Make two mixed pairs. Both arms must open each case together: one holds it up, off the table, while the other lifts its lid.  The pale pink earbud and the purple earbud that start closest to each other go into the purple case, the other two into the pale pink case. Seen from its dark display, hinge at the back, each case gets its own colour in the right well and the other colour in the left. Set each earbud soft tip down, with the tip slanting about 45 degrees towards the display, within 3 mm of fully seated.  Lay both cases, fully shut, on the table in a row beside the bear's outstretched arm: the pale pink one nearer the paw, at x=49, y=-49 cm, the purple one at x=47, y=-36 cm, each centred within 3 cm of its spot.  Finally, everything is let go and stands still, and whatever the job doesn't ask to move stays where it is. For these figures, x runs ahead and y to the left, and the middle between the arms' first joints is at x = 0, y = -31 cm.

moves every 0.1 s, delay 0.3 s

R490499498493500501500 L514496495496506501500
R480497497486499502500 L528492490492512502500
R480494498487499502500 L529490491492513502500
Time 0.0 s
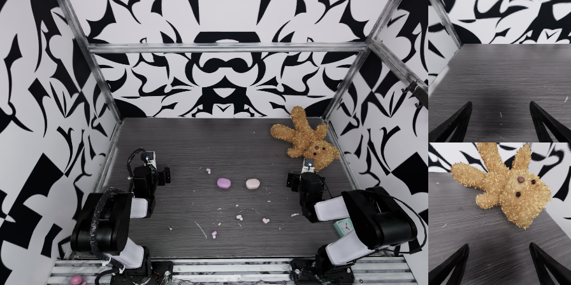C552 R594708372529546584596483476095 L435701378497542591600501503094

R480489498486501502500 L534485491493516503500
R481497492480503501500 L537490488490518504500
R484500490482503501500 L533494487490516504500
R483496490481503501495 L535491487491519503500
R484497486479503501495 L536491485491520503500
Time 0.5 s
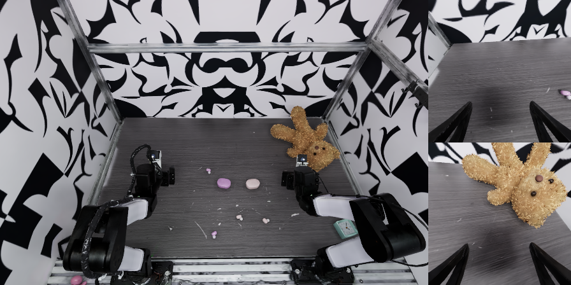C552 R586707372524559577597482483095 L444698375506548587600502492094

R486495489483502501500 L532492487493518502500
R483497489482502501500 L536488486494520501495
R481504484477501501500 L539487485495521501495
R482504486480500501500 L534487487496519500500
R479500487480500502500 L537484486498521499500
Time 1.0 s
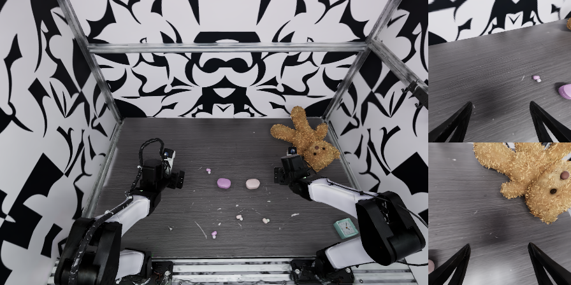C552 R578704371522572565598482488090 L456696371521557579596503472094

R479500484478500503500 L538483484498522499500
R481500487480500502500 L534484487499519499500
R479499485479499503494 L538480486500521498500
R478500482477499502494 L539480485501522497500
R481500484480499502500 L535481487501520497500
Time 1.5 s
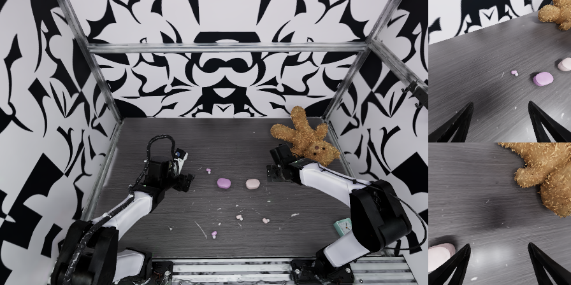C552 R570704369519585548598481494090 L468694367537562569588500452090

R479499483479499503500 L537481486502521495500
R479498480477499503500 L540482484503522495500
R482497483480499502500 L535485486502520495500
R479497482478498502500 L538484486503521494500
R479497478476498503500 L540482486504522493500
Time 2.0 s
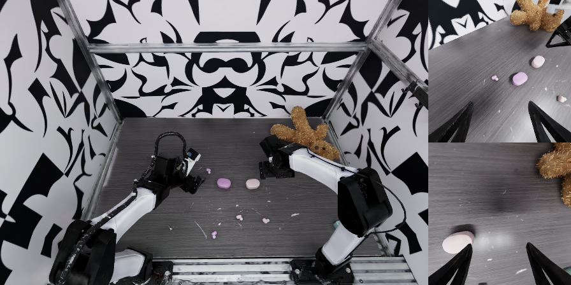C552 R560703368514594530599485500085 L480689362554561558575497434090

R482497481479498502500 L536483487505519494500
R483497479479498502495 L536481488506519492495
R485496477479498501495 L532479491508517492495
R485495480480498502500 L532478493508516491500
R488496480482498501500 L529478494508515492500
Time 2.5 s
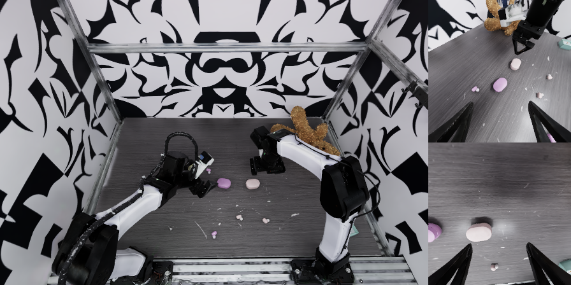C552 R550701368507599509599492506084 L495686356570557543556494417089

R492498479484498500500 L525481495508513492500
R494500481485498500500 L522485496508511493500
R495502482487498500500 L520488496507510493500
R495502484488498500500 L518490496507509494500
R496502485489498499500 L516492496506508494500
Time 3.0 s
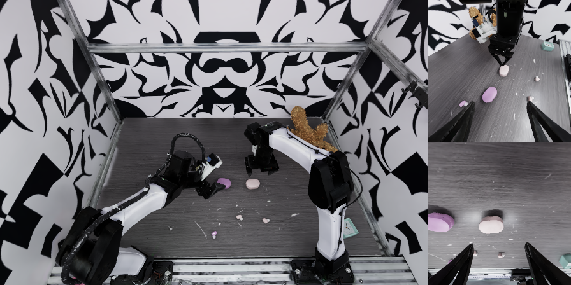C552 R543701366503600494600497509080 L503684353579551535543494410085

R495501487490498499500 L514494495506508495500
R496501487490498499500 L514496494505508495500
R498500487491498499500 L511498494504507496500
R500499487492498499500 L508498494503506497500
R502498487493498498500 L506497495503505497500
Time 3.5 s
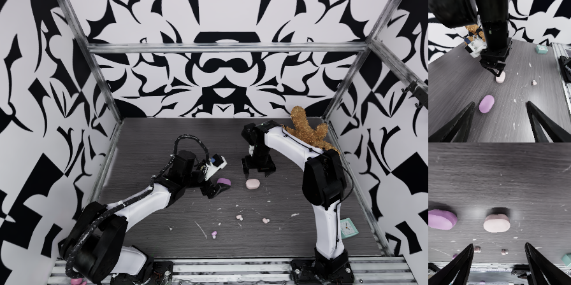C552 R540703365501599486600500510080 L508682353583546532537496407085

R502497488494498498500 L505497495502504498500
R502497489494498498500 L504498495502504498500
R502497489494498498500 L504499495502504498500
R502497489494498498500 L504499495502504498500
R503498489494499498500 L504499495502504498500
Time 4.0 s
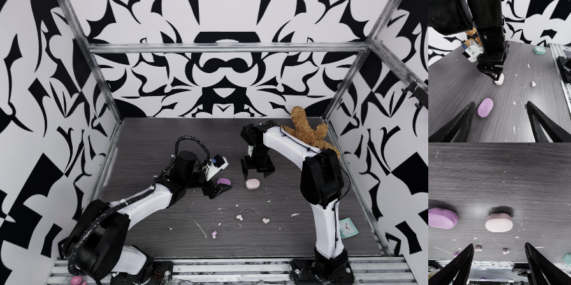C552 R540703364501599484599501510080 L509682353585544531535497407085

R503498489494499498500 L504498496501504498500
R503498489494499498500 L504499495501504499500
R503499489494499498500 L504499496501503499500
R503499489494499498500 L504498496501503499500
R503499489494499497500 L504498496501503499500
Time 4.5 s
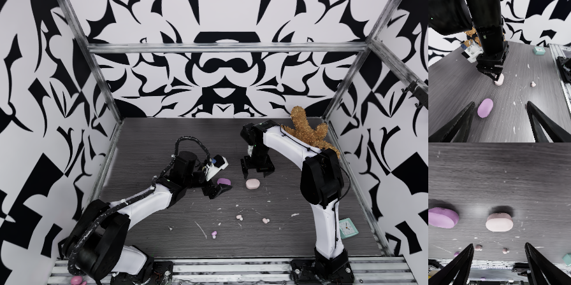C552 R540703364500599484599501510080 L509682353585543531535497406085

R503499489494499497500 L503499496501503499500
R503498490495499497500 L503498496501503499500
R503498490495499498500 L503498496501503499500
R503498490495499498500 L503499496501503499500
R503498490495499498500 L503498496501503499500
R503498490495499498500 L503498496501503499500
R503498490495499498500 L503498496501503499500
R503498491495499498500 L503498496501503499500
R502498493496499498500 L503499496501503499500
R501499495 L503499496501503499500
R501500496 L503499497501503499500
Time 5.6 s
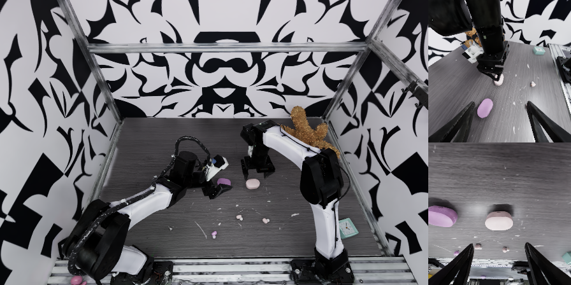C552 R540703363501598481599501510080 L510682352585543530535497406085

R501500497 L502499498
R501500498 L502499498
R501500498 L502499498
L502499499
R500510501499498500495 L502499499
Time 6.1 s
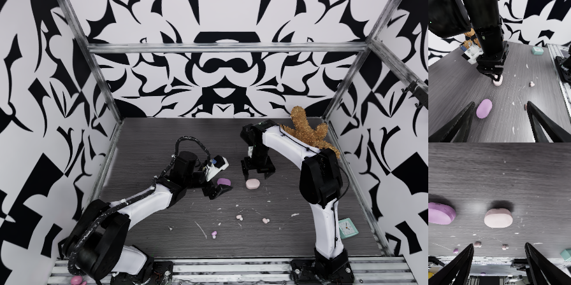C552 R540702362502598480599500511080 L510682352586543529533497406085

R499518503499497500495 L502499499
R498524504499496500500 L502499499
R499522504500497500500 L502499499
R500520503
R500517501
R501517501500498499500
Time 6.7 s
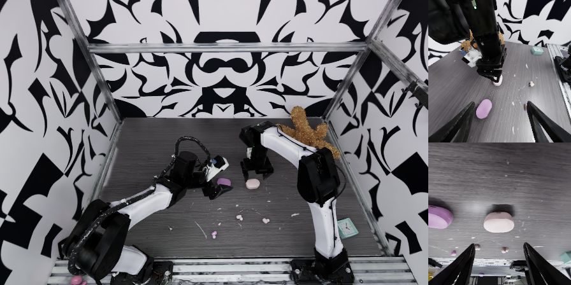C552 R540705363503598479599500513076 L510682352586543529533497406085

R501516500
R501516500
R502516499
R502516498
R503513498
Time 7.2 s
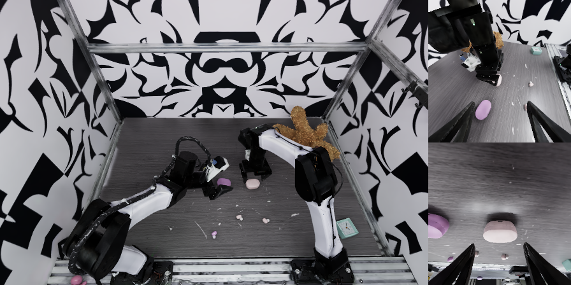C552 R539710364502598479599501515076 L510682351586542528532497405085

R502510499
R502508499
R502507498
R503507498
R503507498
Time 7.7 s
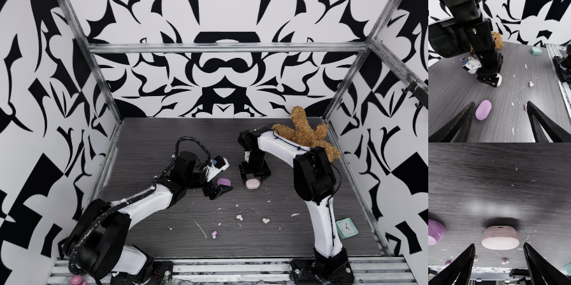C552 R539713364502598479599501515076 L510682351586542528532497405085

R503507497
R503507497
R503507497
R503506497
R503506497
R503506497
R503506497
R503506497
R503506497
R503505498
R502504499
R501502500
R501502500
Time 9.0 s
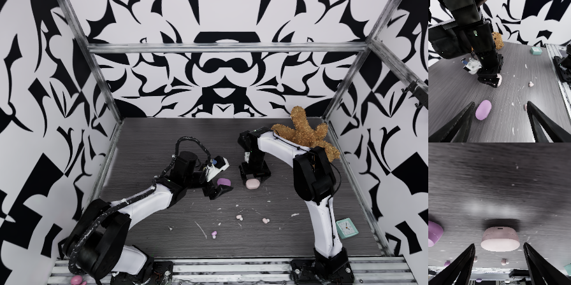C552 R539714364503598479599501515076 L510682351586542528532497405085

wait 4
R501501500500500500495
R501501500500500500495
R501500500500500500491
R500500501500500500491
R500500501500500500491
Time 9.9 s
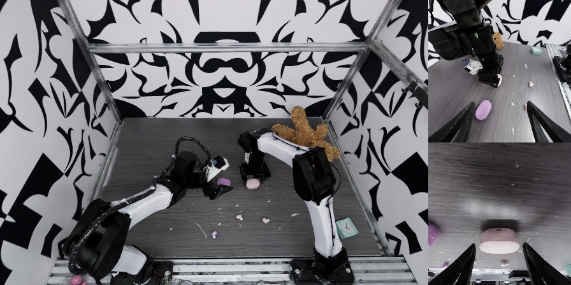C552 R539715363503598479599500515074 L510682351586542528532497405085

R500500501500500500491
R500499501501500500491
R500499501501500500491
R500499501501500500495
R500499501501500500495
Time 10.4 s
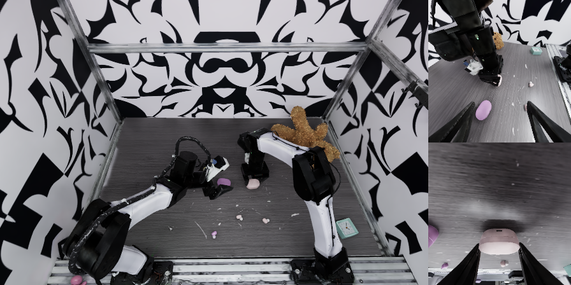C552 R540715363504598478599500516059 L510681351586542528532498405085

R500499501501500500495
R500499501501500500506
R499484502501501501500
R498469503502502501500
R498456503502503502500
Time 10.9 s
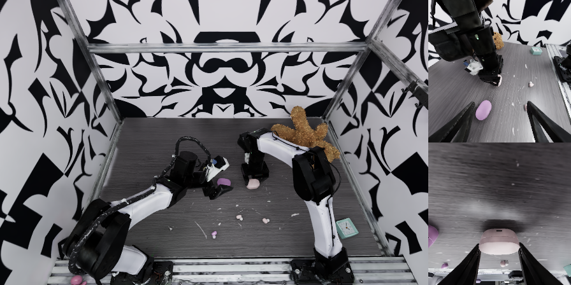C552 R540715363504598478599500516058 L510681351586542528532498405085

R495453502503511502500
R494456497502519503500
R493460492501525503500
R491461492501528504500
R489463493501530505500
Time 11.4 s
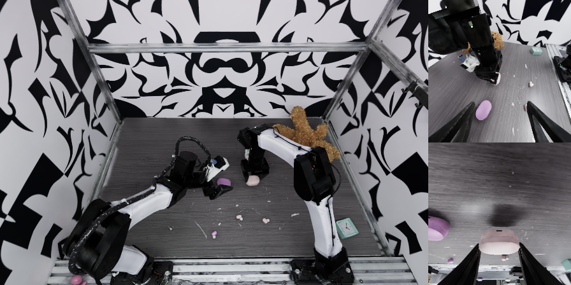C552 R539710365503598479599500514059 L510681351586542528532498405085

R488464493501531506500
R487466493500531507500
R488468492500531507500
R488470492499531507500
R488471493499532507500
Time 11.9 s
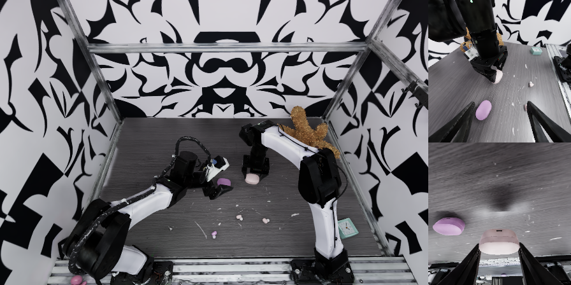C552 R537703363496598480598500482059 L510681351586542528532498405085

R487472495499532507500
R486472495499531508500
R486471496498531508500
R486471496498531508500
R486471496497531508500
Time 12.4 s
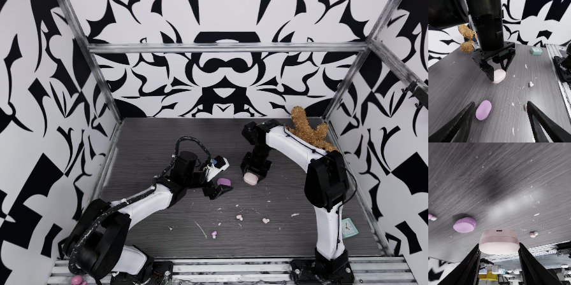C552 R534698360487597480586501449059 L510681351586542528532498405085

R486471495496531508500
R486470495496530509500
R486470495495530509500
R488473496496525508500 L504503501
R489475497497520508500 L507506502
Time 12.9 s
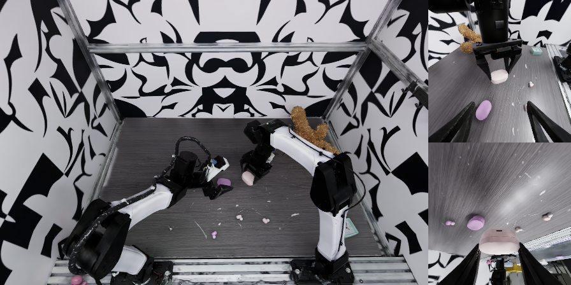C552 R531694359477596482563501423059 L510681351586542528532498405085

R491478498499515507500 L509507503
R492479498499512506500 L508505505
R492479499500510506500 L508502507
R492478499500509506500 L508501507502498499500
R493478498501508507500 L507501507502498499500
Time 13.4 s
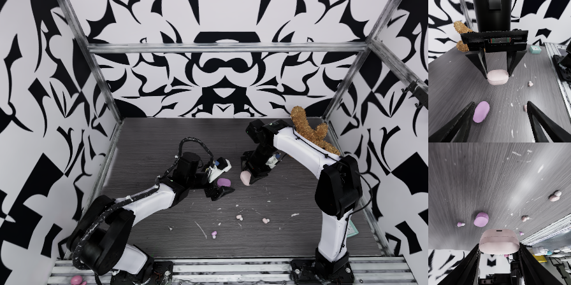C552 R529691358470594484542498409059 L513684351586543526530497405085

R493478498501507507500 L506502507502497499500
R494478498502506506500 L503500506502497499500
R495480499502504506500 L502498505
R495481499502503505500 L500497504
R496482499502502505500 L500498504
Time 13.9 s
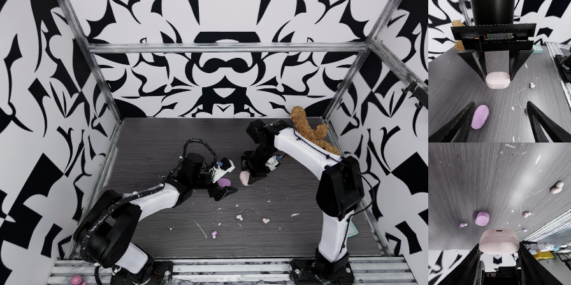C552 R528690357467593484535496406059 L515686352586543526530497405085

R496482499502502505500 L500499503
R496482499502502505500 L500499503
R496482499502502505500 L500499503
R496482499502502505500 L499499503
R496481499502502505500 L499499503
R496482499502502505500 L499500502
R496483500502501505500 L499500502
R497486500502501504500
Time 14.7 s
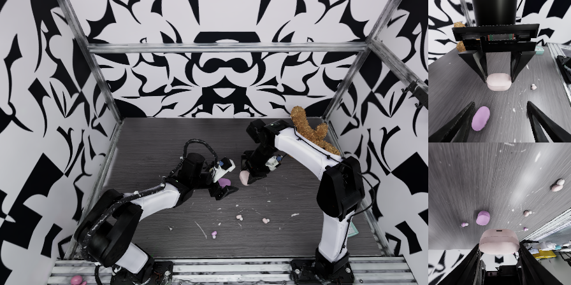C552 R528689357467593484533496406059 L516685353586542528531498405085

R497487500502501504500
R497487500502501503500
R497487500502501503500
R497487500502501503500
R497487500502501503500
R498487500502501503500
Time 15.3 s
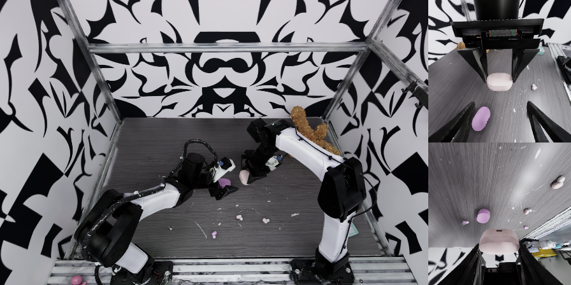C552 R527688357465593485532497405059 L516685353586542528532498405085

R498488500502500503500
R498491501
R498495501
R498495501
R499495501
